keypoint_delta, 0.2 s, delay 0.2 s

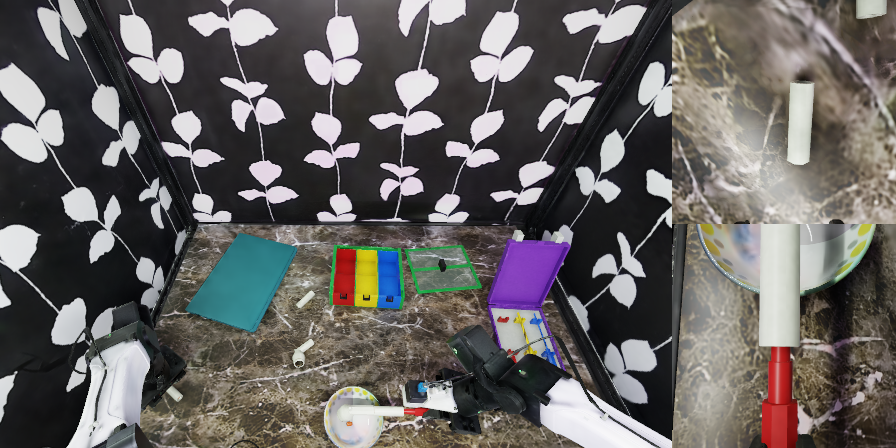R 171 734 196, -54 84 0, 1 0 100, 14. L -372 746 246, -16 99 5, 54 5 84, 35. Camera 836, -1 72 70, 100 1 0

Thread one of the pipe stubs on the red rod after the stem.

R500500500500500514500500486 L488496506508498512505503503
